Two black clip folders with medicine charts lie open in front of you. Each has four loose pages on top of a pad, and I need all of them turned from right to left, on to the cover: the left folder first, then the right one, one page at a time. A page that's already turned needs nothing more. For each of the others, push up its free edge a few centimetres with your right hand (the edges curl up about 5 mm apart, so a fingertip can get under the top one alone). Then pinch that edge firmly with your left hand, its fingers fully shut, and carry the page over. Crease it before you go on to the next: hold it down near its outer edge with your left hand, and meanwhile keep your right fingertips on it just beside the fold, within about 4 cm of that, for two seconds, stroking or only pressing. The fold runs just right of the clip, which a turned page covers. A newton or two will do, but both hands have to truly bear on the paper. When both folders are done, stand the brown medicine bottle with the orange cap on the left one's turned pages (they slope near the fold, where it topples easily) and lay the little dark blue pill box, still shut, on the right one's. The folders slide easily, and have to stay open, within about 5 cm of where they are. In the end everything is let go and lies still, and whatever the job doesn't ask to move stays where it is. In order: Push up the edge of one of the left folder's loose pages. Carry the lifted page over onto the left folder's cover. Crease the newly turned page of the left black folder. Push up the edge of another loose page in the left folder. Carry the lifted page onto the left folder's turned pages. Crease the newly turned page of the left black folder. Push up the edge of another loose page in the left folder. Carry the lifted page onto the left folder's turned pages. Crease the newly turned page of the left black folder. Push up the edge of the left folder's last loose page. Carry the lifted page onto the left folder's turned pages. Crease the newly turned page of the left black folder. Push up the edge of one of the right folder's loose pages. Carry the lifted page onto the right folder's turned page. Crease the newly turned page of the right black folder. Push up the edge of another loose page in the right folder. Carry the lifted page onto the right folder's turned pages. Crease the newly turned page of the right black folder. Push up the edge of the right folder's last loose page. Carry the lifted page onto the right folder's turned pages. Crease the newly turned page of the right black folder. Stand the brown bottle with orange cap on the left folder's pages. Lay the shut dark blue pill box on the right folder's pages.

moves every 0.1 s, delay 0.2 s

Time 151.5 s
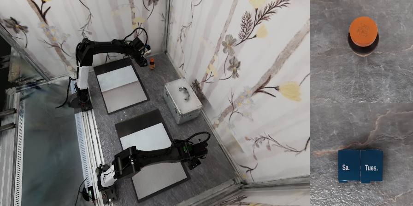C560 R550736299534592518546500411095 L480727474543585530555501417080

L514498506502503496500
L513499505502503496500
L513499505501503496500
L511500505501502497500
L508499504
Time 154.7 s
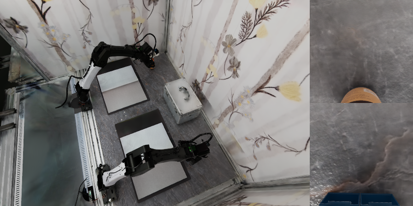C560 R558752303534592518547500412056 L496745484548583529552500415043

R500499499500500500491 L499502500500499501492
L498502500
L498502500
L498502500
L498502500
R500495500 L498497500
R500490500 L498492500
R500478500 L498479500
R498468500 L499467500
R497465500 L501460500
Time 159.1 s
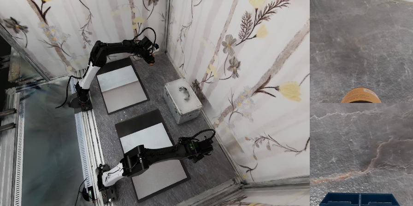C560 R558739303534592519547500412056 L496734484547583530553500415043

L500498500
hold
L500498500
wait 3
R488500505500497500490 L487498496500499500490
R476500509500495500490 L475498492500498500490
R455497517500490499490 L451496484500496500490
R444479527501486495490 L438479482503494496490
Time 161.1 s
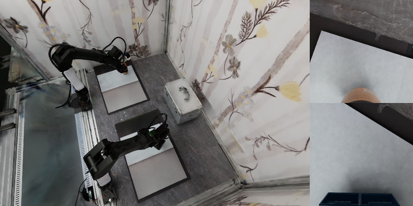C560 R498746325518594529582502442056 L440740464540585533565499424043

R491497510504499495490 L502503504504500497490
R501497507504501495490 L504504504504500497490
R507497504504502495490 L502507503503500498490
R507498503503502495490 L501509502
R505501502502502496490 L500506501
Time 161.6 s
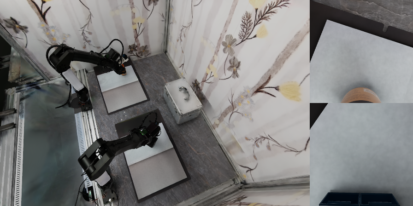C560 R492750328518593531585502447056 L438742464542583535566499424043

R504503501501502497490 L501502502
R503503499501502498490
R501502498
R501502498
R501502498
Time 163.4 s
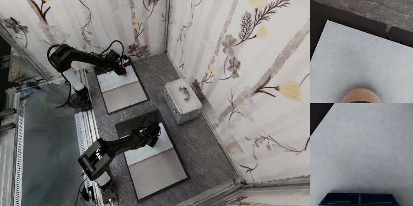C560 R493751329521592534585501447067 L439743465543582538566500425054

R500497497499502500511 L496500496499500501511
R500495496 L495498495
R497485493 L490489491
R495475489 L485480487
R490459484 L479466482
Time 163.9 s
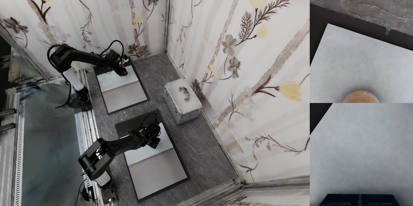C560 R493751329521592534584501446086 L439743465543582538566500425073

R489445482 L474461477
R490436481 L471459473497500503500
R490434479 L470458473496500504500
R490445481 L474464477496500504500
R488457482 L478471479496500504500
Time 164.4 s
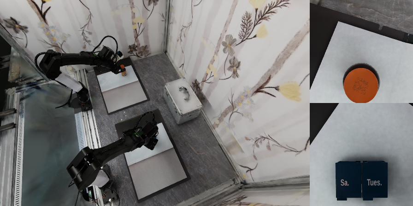C560 R489734323522592533583500444086 L431726459545580540566500425073

R490474487499497501500 L484487484495501504500
R493483492 L489496489495500504500
R496486496 L493499493496500502500
R498486499502498499500 L497497494
R500485500502498498500 L499495496
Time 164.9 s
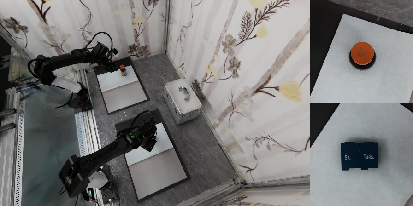C560 R486727319520593531583501444086 L426720455542582538566501425073

R501484501503498497500 L500494497
R501485502503498497500 L500494498
R501489502503499498500 L501494499
R500495502 L501497499
R500500501 L500499499
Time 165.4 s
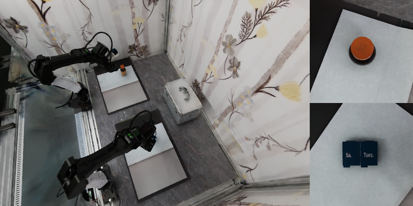C560 R486723319522592533584500445086 L425719454542583537566501425073

hold
hold
hold
hold
hold
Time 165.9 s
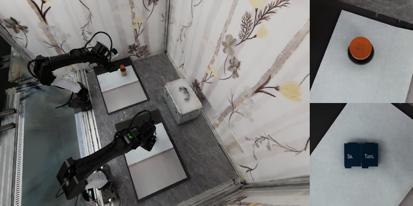C560 R486723319521592533584500445086 L425719454542583537566500425073

hold
hold
hold
hold
hold
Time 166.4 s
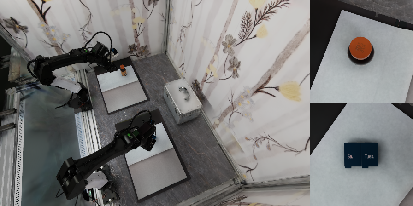C560 R486723319521592533584500445086 L425719454542583537566500425073

hold
hold
hold
hold
hold
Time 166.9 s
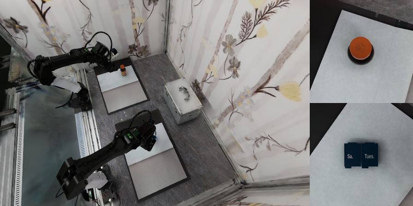C560 R486723319521592533584500445086 L425719454542583537566500425073

done
